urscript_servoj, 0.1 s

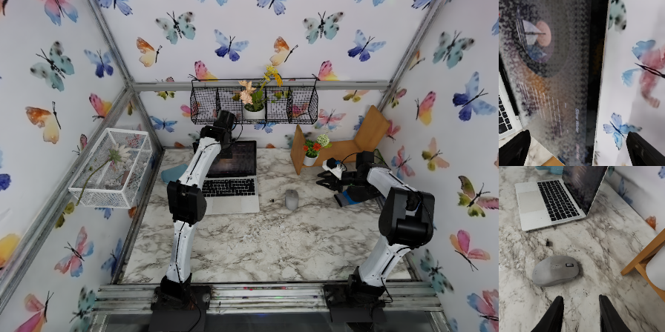R joints -12 108 77 -41 -57 -72, 416 -246 151, 35 79 -50, 93 -37 6, 34. L joints -16 134 141 -59 -11 -105, 570 168 218, 63 2 -78, 78 2 63, 91. Camera -119 65 884, 64 -1 -77, -1 -100 0
servoj([-0.2039, 1.8812, 1.3512, -0.7113, -0.9955, -1.2557]) # right
rq_move(162) # right
servoj([-0.2746, 2.3405, 2.4543, -1.0253, -0.1847, -1.8341]) # left
rq_move(3) # left

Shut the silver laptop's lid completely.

servoj([-0.2221, 1.9171, 1.3538, -0.7362, -1.0163, -1.2463]) # right
rq_move(161) # right
servoj([-0.2669, 2.3608, 2.4797, -1.0418, -0.1810, -1.8208]) # left
rq_move(0) # left
